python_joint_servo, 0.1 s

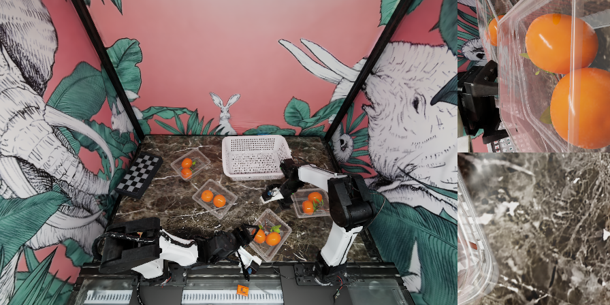R joints 14 107 65 -54 -32 -101, 270 -145 46, -21 49 -85, 92 38 0, 80. L joints -77 85 19 42 -18 85, 125 -41 95, 48 -79 -39, -19 34 -92, 79. Camera -122 61 882, 64 -1 -77, 0 -100 1
right.servo_j([0.245, 1.867, 1.143, -0.946, -0.550, -1.760])
right.gripper.move(0.080)
left.servo_j([-1.336, 1.487, 0.334, 0.735, -0.313, 1.477])
left.gripper.move(0.079)

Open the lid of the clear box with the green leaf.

right.servo_j([0.245, 1.867, 1.143, -0.946, -0.548, -1.759])
left.servo_j([-1.364, 1.364, 0.394, 0.508, -0.367, 1.455])
left.gripper.move(0.080)
